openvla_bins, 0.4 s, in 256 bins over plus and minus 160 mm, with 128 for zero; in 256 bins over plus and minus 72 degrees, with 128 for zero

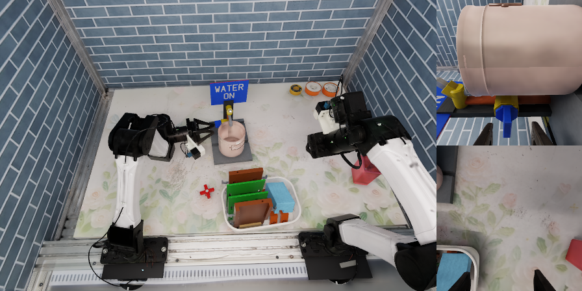R 302 3 748, -8 13 99, 98 -17 10, 59. L -29 -63 966, 98 -17 10, 1 56 83, 39. Camera 836, -2 -57 -82

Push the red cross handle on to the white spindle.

128 128 128 128 128 128 163 125 189 100 79 114 122 137
